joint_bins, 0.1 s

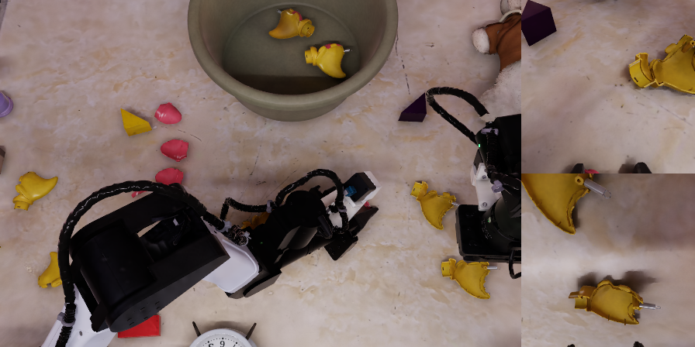R joints 10 76 49 -63 0 12, 201 -269 89, -1 0 -100, -3 -100 0, 35. L joints -55 129 52 54 -1 2, 293 -125 12, 51 -76 -41, -83 -56 -1, 31. Camera -7 -1 850, 39 4 -92, 2 -100 -4

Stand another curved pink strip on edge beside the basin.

128 128 128 128 128 128 98 128 128 128 127 128 128 69
